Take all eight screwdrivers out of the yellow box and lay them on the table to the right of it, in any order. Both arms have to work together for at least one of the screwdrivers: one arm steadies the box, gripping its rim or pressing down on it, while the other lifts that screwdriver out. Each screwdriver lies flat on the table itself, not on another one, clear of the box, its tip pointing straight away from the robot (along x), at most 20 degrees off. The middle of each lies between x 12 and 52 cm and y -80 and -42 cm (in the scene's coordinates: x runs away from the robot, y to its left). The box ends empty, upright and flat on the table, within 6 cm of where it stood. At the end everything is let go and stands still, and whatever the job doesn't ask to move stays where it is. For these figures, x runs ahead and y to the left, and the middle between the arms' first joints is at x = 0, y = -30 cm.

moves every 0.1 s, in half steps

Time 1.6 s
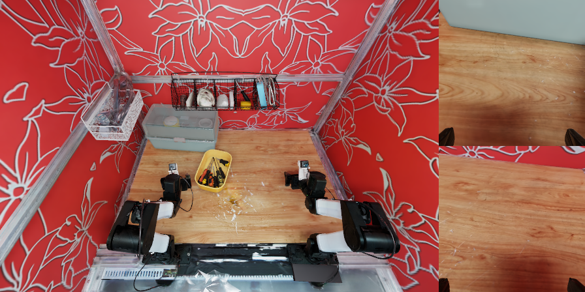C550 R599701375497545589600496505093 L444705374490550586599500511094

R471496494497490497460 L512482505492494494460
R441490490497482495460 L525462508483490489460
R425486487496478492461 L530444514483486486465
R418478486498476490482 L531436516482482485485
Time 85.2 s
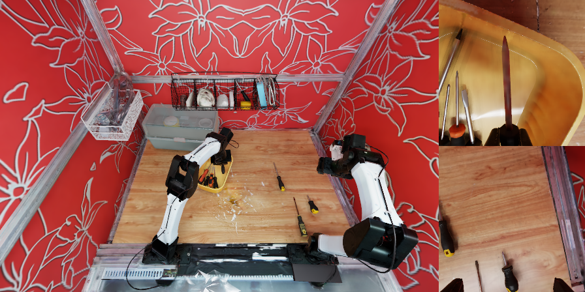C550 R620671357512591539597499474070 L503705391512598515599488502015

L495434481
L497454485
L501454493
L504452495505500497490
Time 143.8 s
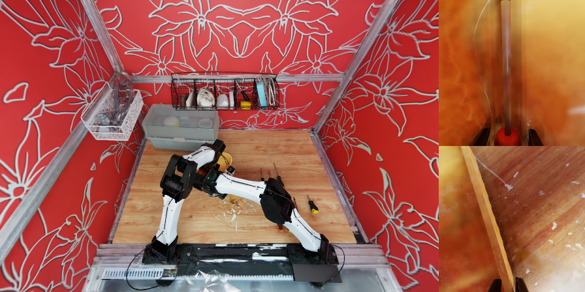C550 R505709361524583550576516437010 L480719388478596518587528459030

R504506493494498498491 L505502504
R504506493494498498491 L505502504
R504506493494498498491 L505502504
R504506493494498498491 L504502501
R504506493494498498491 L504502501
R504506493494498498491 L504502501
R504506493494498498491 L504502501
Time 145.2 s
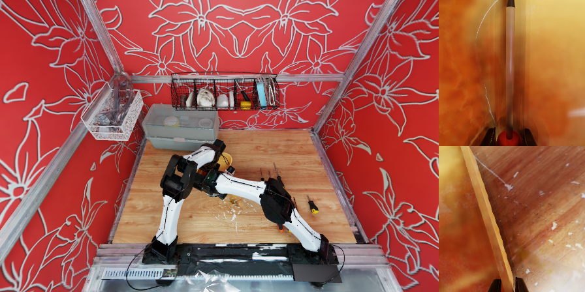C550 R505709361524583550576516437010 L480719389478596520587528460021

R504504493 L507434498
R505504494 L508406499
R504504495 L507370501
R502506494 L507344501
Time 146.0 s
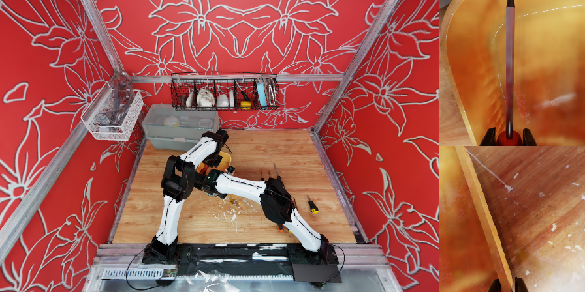C550 R505709361524583549576515437009 L483702389479596516587526458021

R502504491 L490448497506498500490
R502504491 L491448498506498500490
R502504491 L494450500507498498490
R502504491 L496458502507498498490
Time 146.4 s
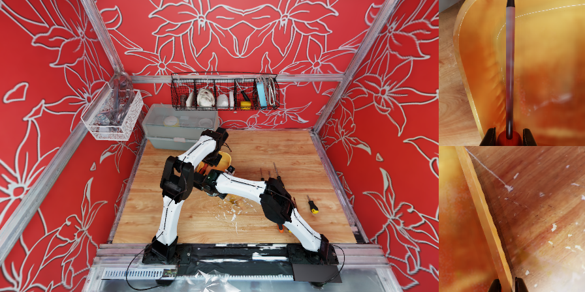C550 R505709361524583549576515437009 L483698389479596517587526458021

R502504491 L496476502
R502504491 L496496502
R502504491 L497508500
R502504491 L497510500
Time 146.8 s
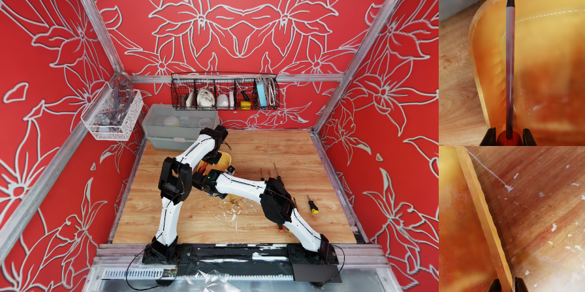C550 R505709361524583549577515437009 L483695389480596519587526459021

R501504493 L499510502
R502504491 L499510502
R502504491 L499510502
R501504493 L500510500
R502504491 L500510500
R502504491 L500510500
R501504493 L500510500
R502504491 L500508500
R501504493 L500508500
R501504493 L500508500
R502504491 L500508500
R502504491 L500508500
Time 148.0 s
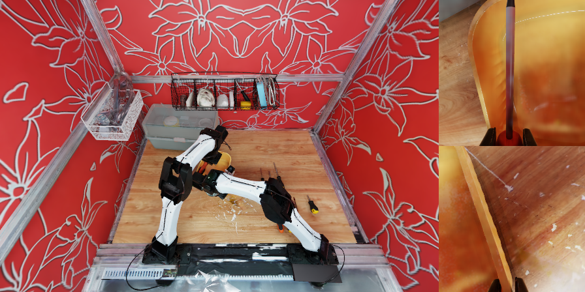C550 R505709361524583549577515437009 L483695389479596519587527459021

R502504491 L500504500
R501504493
R502504491
R502504491
R501502496498500499524
R500500500500500500524
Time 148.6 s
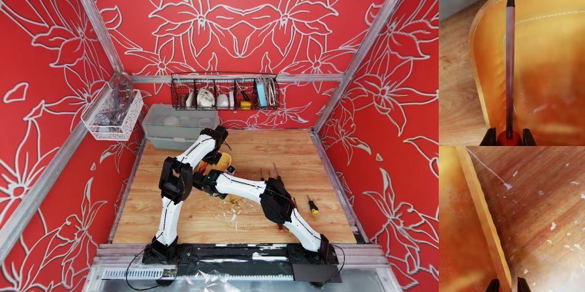C550 R505709360524585548577513438022 L483696389479596519587527459021

R505470497502500501519
R503432503507502504500
R524412502507500504500
R541396503506498508500
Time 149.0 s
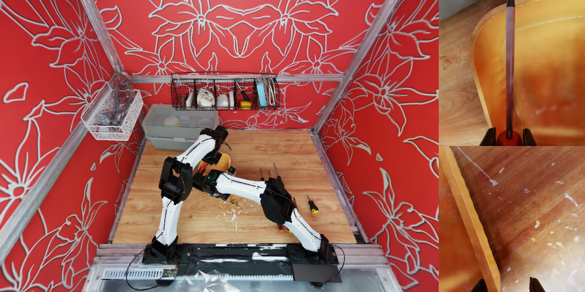C550 R509709357528586543579505439032 L483696389479596519587527459021

R549388507510498513500
R562392513508496515500 L503500497
R569408521508494515500 L505500494
R572426524507492514500 L508500491
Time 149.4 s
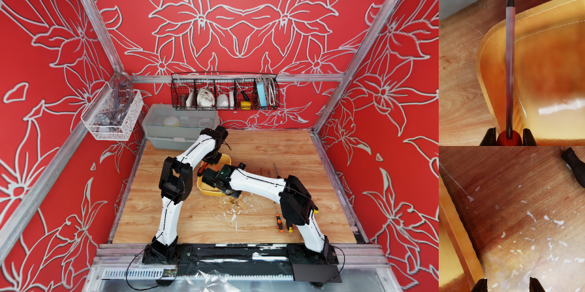C550 R519700354527588540581502441032 L483696389479596518587527459021

R568432525508490515500 L513500485500498500490
R562432526509490518500 L522498480501496498490
R560430525510488519500 L528494476
R562428526510488519540 L533490473503494497490
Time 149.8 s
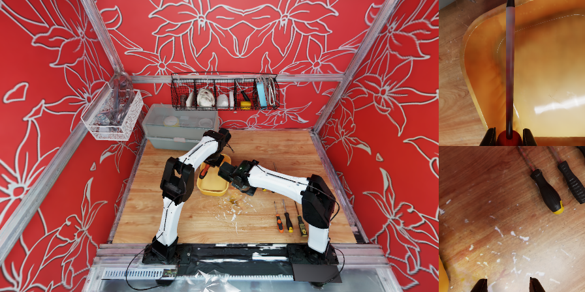C550 R536696353524591535584498446041 L486697386479596517587527460021

R562430526510488516540 L537488468501492496490
R562432526510488516540 L538486464501490496490
R566434524510488513523 L540486458501488496490
R570436522510486513514 L543486455500488494490
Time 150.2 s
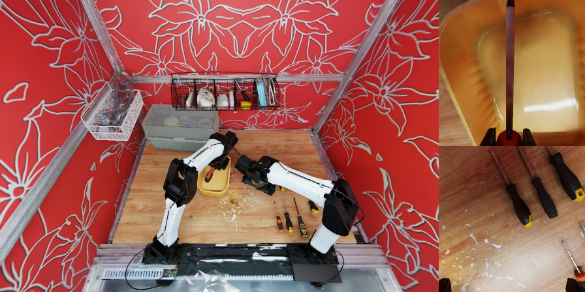C550 R549691353520593531587497451091 L493697381479596518589526462021

R570434522510486513500 L543486452500488494490
R571436521508486512500 L548484446500486494490
R571436521508486509500 L555484441499486492490
R574440518506486508500 L560484438499484492490
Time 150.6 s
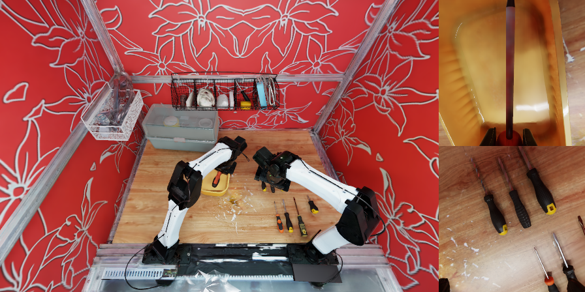C550 R562686353515595527590498457093 L502697374480596518591525466021

R577440515508484506500 L562484435498484490490
R578440513508484506500 L565484435498482490490
R578440513508484506500 L567482436496482489490
R579442512507484504500 L570484439496482489490
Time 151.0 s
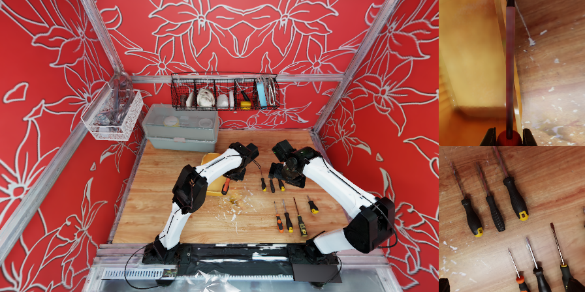C550 R576682352511597522593498462093 L512696365482597517593523471021

R581440513507482504500 L568488437495480491490
R579436514509482502500 L564492436495480491490
R580430517512482505500 L562492435495480493490
R580426520513482503500 L562490435495482493490
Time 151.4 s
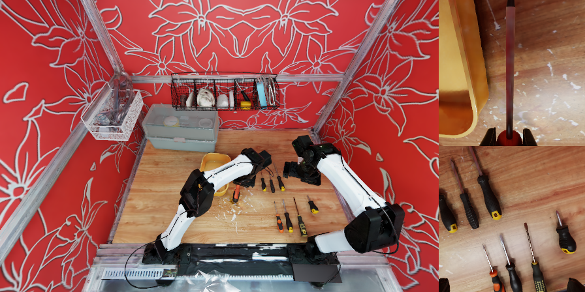C550 R590679351507599514595498468093 L523696356484597517595519477021

R581428518514482502500 L564490436495482493490
R582428517513480500500 L562492435494482492490
R584434515511480499500 L561492434492482494490
R585438517508480496500 L558490434492482494490
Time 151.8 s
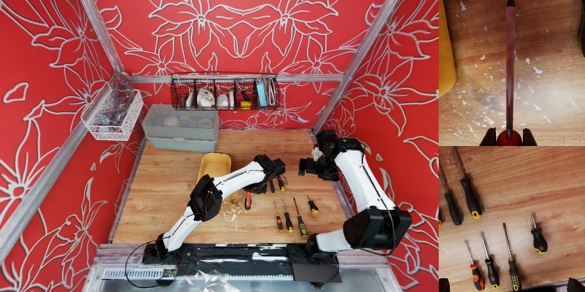C550 R601673351504599513597500474093 L534696348487598516597516482021

R582446517507480495500 L559492432494482492490
R579448514507482495500 L558492428495482491490
R576450512507484495500 L556494430496482489490
R552456512509488495500 L558502434496482489490
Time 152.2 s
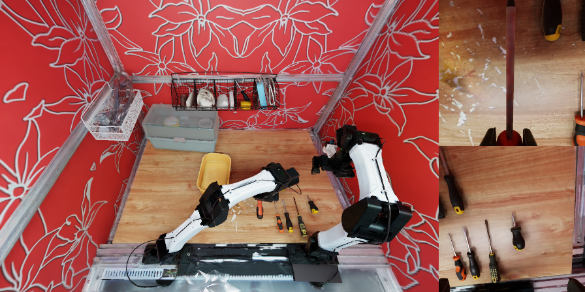C550 R615668351501600509598501482093 L546696337492598516599510488021

R530464514511492493500 L558512437495482491490
R512470513514494493500 L555518441494482492490
R509470518516498493500 L538542451493482496490
R512470520518502491500 L525558458489482501490
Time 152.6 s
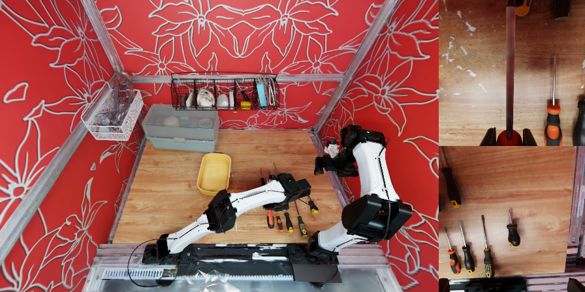C550 R616668350499600507599502486093 L555701329494599515600507495021

R513470522518504491500 L519564469489482504490
R512472520516504493500 L511576478490486502490
R510478516514504493500 L505578488492490501490
R508486509509504495500 L501558493494494498490
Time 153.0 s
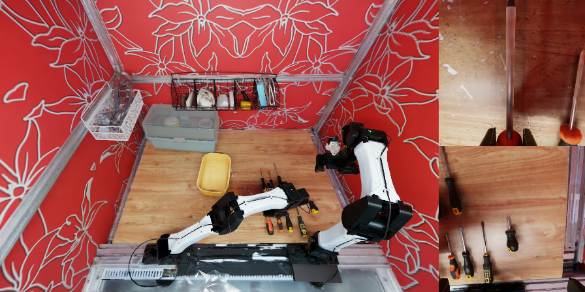C550 R617665352501599512599501486093 L555716326487599511599513500021

R506490502505504497500 L511530496496496492490
R506494500 L518508497499498489490
R503496500 L514502496498498490490
L512504495498498490490
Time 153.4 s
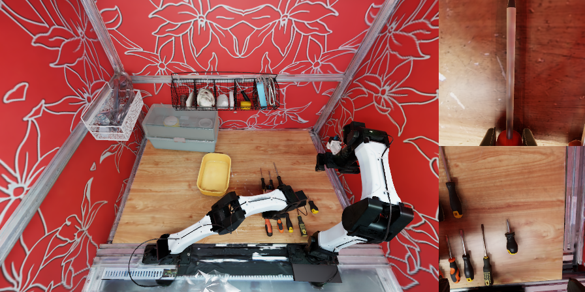C550 R617664353502599514599500485093 L555719326488599511599512501021

L511506496498498493490
L512504495498498493516
L511502496498498493516
L511502496498498493515
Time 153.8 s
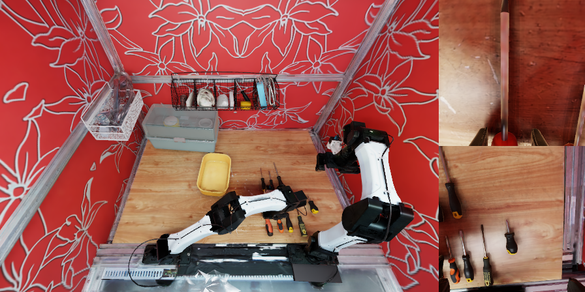C550 R617664353502599514599500485093 L556720327491599512600509501036

L502500494
L501498493
L501498493
L501468493
L504438493
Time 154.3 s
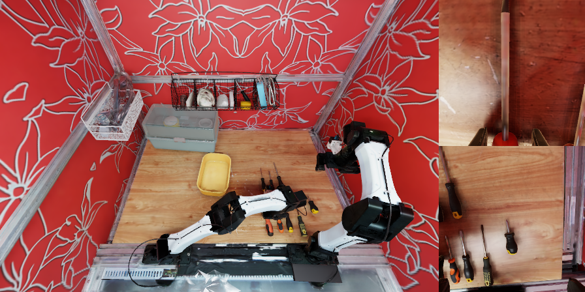C550 R617664353502599515599500485093 L556719327491599512600509501037

L504434493
L494422495497500497500
L472426492495502503500
L470420493496504502500
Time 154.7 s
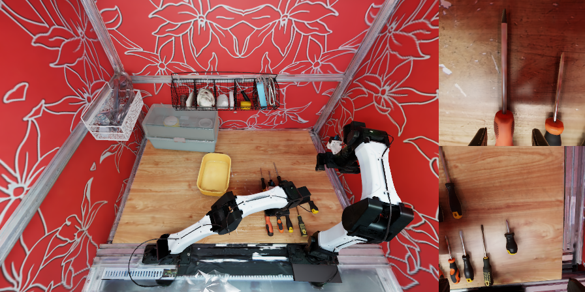C550 R617664353502599515599500485093 L557711327493599513600507501037

L466402500501510493500
L458392506504514485500
L456386512507516480500
L479406516508512478500
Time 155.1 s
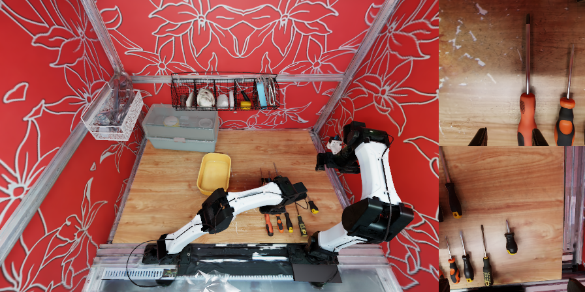C550 R617664353502599515599500485093 L550700327496599513600505497037

L489426519507512480533
L489450517506510487533
L478458513505510491518
L480450515505508488500
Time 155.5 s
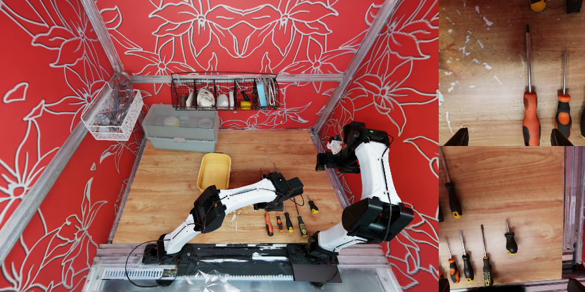C550 R617664353502599514599500485093 L548696329500599515600501493069

L484442513506508487500
L488442511506508487500
L489450509505508488500
L485456508505506491500
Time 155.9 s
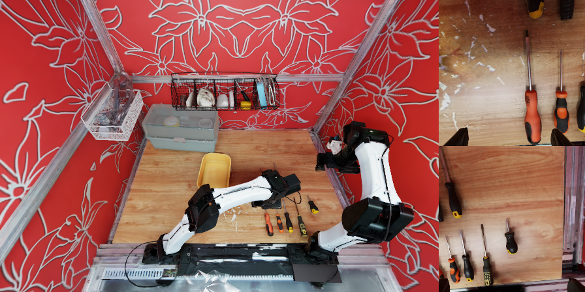C550 R617664353502599514599500485093 L546692330504599516600498491069

L484456510505506491500
L488458508505504491500
L492458506503504490500
L495464506504504493500
